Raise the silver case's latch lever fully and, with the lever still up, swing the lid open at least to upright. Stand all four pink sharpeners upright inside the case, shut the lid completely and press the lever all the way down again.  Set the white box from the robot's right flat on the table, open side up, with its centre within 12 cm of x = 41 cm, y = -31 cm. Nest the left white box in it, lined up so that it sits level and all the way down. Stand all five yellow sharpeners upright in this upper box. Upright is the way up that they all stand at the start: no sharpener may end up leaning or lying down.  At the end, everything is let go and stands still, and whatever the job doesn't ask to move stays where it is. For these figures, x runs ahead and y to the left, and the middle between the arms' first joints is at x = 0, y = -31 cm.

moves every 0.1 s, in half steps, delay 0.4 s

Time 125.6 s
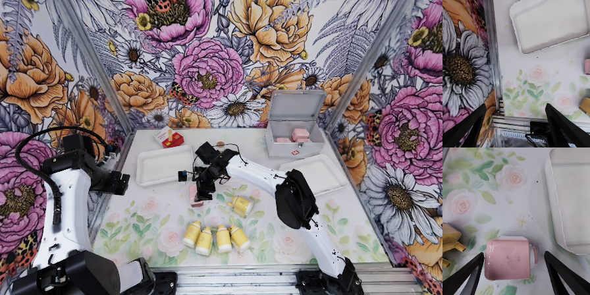C550 R468683343443582491483498598093 L403648330485594530598518493093

R502520495
R498514496499502498467
R499510498499502498467
R500510500499502498482
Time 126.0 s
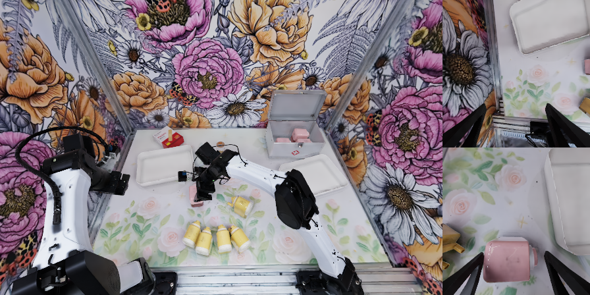C550 R468683343443582492483498599093 L403648330485594530598518493093

R502508499499500498484
R502508499499500498484
R502508499499500498484
R502508499
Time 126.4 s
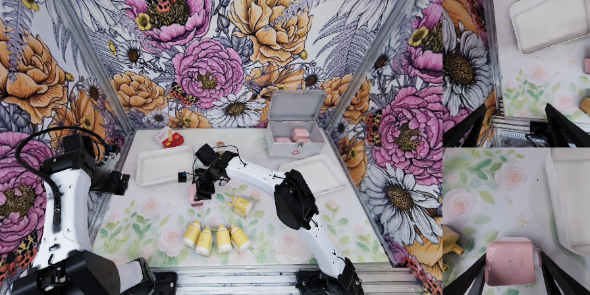C550 R468684342443582492484499599077 L403648330485594530598518493093

R502508499
R502508499
R502508499
R502508499
R502508499
R502508499
R502508499
R501458497504498503490
R499408498505498506490
R506362499506502508490
R513316503508506512490
R509332504510504515490
R530318510512514514490
R528344506509512513490
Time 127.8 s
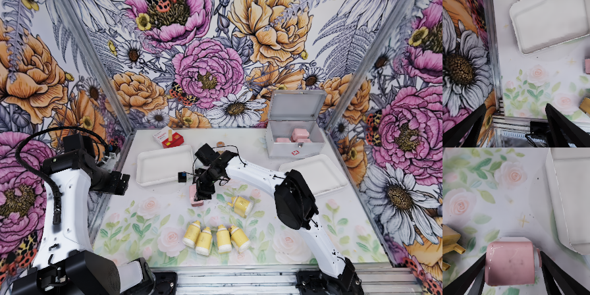C550 R469683342445583492485500599077 L403648330485594530598518493093

R521360505510510515490
R531334518513518516490
R530350519511516517490
R524356517512512519490
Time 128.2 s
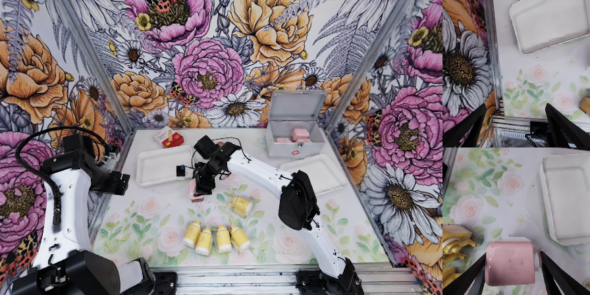C550 R470673342446584493487500599077 L403648330485594530598518493093

R544338525513522518490
R538352519513520516490
R532360515513516518490
R549336522516524519490
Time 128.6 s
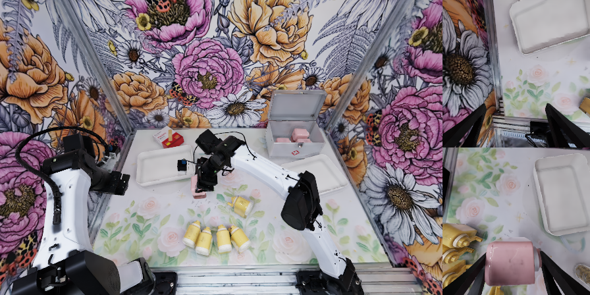C550 R472667343447585496492500600077 L403648330485594530598518493093

R540352518515520517490
R533362513515516517490
R545368522515520517490
R563372531515528517490
